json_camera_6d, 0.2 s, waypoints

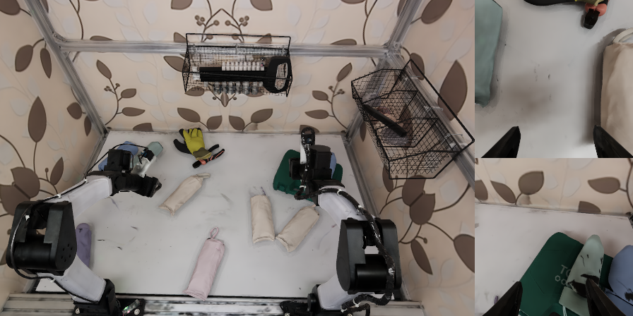R 221 11 937, -7 -32 95, 100 -7 5, 62. L -316 90 964, 26 11 96, 91 30 -28, 70. Camera 885, 0 -64 -77
{"right": {"position": [0.221, 0.011, 0.937], "rotation": [-0.045, -0.946, -0.322, 0.997, -0.065, 0.052], "gripper": 0.062}, "left": {"position": [-0.316, 0.090, 0.964], "rotation": [0.322, -0.946, 0.027, 0.911, 0.302, -0.280], "gripper": 0.070}}

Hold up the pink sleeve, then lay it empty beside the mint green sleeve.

{"right": {"position": [0.210, 0.035, 0.941], "rotation": [-0.117, -0.961, -0.252, 0.980, -0.154, 0.130], "gripper": 0.062}, "left": {"position": [-0.296, 0.107, 0.943], "rotation": [0.315, -0.949, 0.008, 0.918, 0.303, -0.256], "gripper": 0.070}}
